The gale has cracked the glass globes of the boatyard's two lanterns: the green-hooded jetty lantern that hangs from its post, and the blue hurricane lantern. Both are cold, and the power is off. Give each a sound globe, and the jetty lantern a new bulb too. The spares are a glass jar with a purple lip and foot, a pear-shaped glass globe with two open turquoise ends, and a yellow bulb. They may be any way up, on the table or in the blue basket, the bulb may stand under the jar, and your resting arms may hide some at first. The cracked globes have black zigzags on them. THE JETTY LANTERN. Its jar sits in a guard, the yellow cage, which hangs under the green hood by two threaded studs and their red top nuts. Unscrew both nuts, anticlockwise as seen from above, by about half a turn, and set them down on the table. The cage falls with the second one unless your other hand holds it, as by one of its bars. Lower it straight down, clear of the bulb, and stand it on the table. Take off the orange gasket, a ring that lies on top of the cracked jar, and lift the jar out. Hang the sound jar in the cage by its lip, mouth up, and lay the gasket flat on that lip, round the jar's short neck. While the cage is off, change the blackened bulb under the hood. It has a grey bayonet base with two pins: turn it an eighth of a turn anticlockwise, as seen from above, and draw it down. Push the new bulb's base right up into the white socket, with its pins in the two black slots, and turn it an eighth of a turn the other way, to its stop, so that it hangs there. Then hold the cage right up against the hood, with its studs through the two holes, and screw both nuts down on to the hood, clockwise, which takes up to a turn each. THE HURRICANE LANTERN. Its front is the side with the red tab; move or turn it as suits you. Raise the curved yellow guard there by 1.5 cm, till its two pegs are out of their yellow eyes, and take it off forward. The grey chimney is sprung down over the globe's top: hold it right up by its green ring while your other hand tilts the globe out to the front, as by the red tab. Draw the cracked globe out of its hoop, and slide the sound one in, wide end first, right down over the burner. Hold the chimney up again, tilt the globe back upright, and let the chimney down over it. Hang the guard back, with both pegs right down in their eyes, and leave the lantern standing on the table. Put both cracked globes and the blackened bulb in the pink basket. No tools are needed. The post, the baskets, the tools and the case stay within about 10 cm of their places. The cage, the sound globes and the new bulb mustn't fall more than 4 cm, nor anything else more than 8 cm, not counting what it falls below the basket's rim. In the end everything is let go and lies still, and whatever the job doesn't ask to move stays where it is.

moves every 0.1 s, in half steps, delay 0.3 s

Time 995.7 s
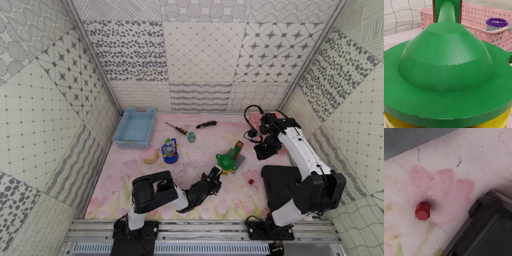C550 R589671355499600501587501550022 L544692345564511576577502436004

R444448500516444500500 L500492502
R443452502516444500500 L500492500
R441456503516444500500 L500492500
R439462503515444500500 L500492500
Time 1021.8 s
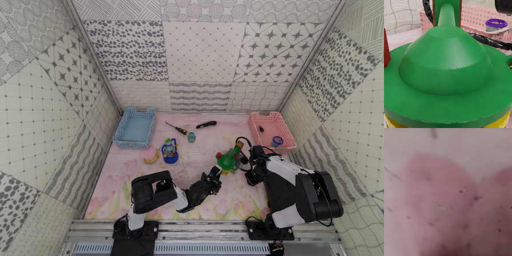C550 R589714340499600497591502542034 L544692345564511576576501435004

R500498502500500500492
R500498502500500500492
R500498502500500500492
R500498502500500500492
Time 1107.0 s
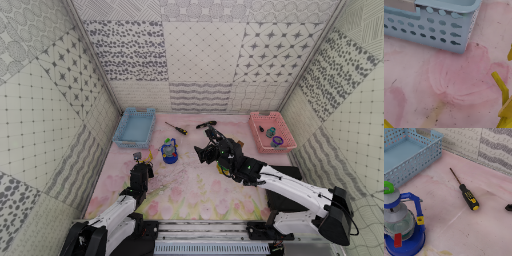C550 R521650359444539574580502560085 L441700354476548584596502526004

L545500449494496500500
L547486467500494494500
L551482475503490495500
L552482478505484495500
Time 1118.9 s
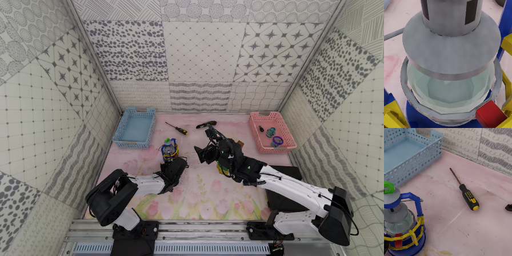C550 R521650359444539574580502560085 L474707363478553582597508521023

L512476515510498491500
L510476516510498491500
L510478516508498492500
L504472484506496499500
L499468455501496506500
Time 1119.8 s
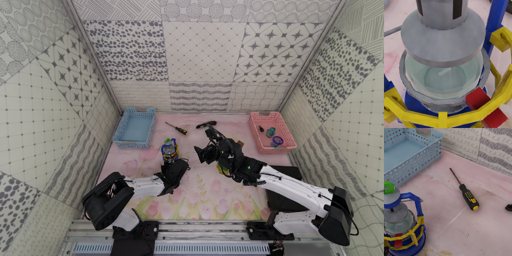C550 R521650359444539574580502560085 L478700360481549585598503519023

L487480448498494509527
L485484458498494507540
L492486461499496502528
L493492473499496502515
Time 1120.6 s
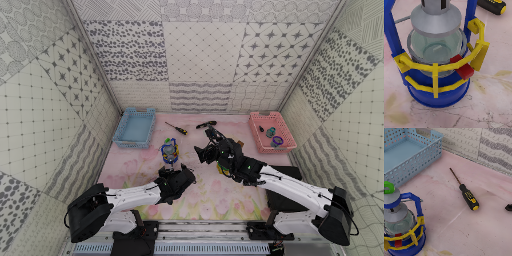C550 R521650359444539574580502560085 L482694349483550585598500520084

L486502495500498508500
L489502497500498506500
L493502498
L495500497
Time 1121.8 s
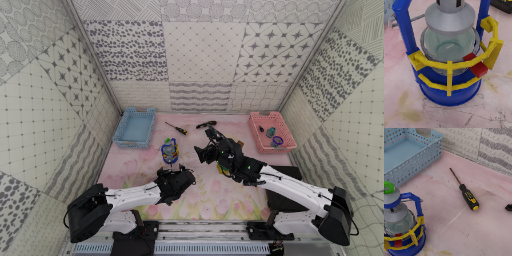C550 R521650359444539574580502560085 L479694348479550584598504521084

hold
hold
hold
hold
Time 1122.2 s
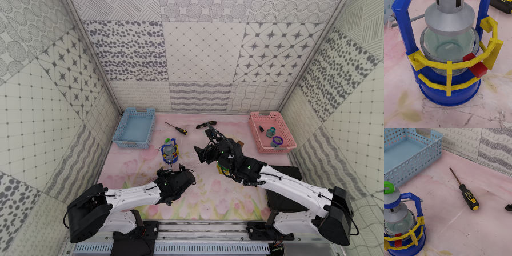C550 R521650359444539574580502560085 L479694348479550584598504521084

hold
hold
hold
hold
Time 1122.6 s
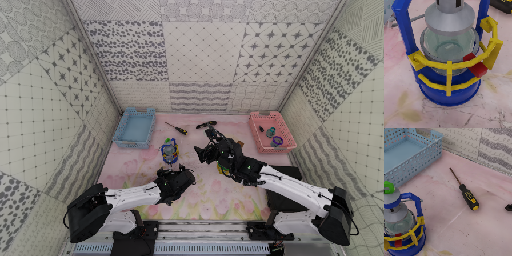C550 R521650359444539574580502560085 L479694348479550584598504521084

done
